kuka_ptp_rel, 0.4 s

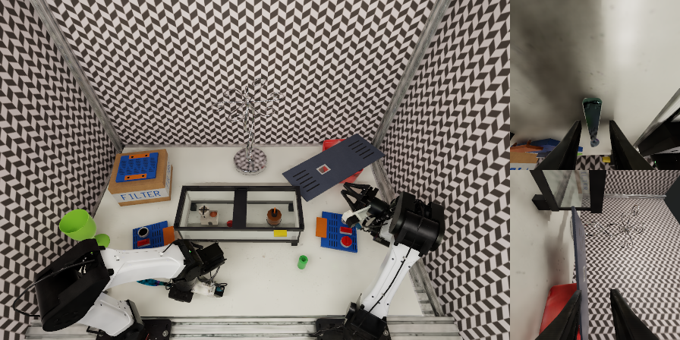R joints -30 126 47 86 -80 -85, 413 -350 123, 64 77 1, -2 1 100, 39. L joints -55 87 38 -53 -12 44, 123 187 14, 4 26 -96, -98 18 1, 35. Camera -119 -37 889, 63 0 -78, 0 -100 -1

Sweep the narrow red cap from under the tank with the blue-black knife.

R: GRIP(39.6)
L: PTP_REL {A1 0.05, A2 -0.76, A3 0.46, A4 -2.05, A5 0.08, A6 -0.31}
L: GRIP(0.0)
